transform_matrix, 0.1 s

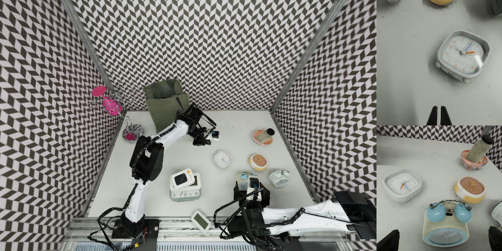R 152 -198 128, 90 -19 -39, -12 -98 18, 91. L 383 -44 110, -6 -66 -75, -95 27 -16, 3. Camera -42 65 794, 63 1 -78, 0 -100 -1
right matrix: 0.411 -0.122 0.904 0.152 0.118 -0.976 -0.185 -0.198 0.904 0.183 -0.386 0.128; gripper: 0.091
left matrix: -0.308 -0.950 -0.056 0.383 -0.704 0.267 -0.658 -0.044 0.640 -0.164 -0.751 0.110; gripper: 0.003

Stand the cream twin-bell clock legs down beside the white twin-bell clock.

right matrix: 0.422 -0.121 0.899 0.149 0.146 -0.969 -0.199 -0.202 0.895 0.215 -0.391 0.139; gripper: 0.093
left matrix: -0.333 -0.935 -0.123 0.373 -0.673 0.327 -0.664 -0.056 0.661 -0.138 -0.738 0.099
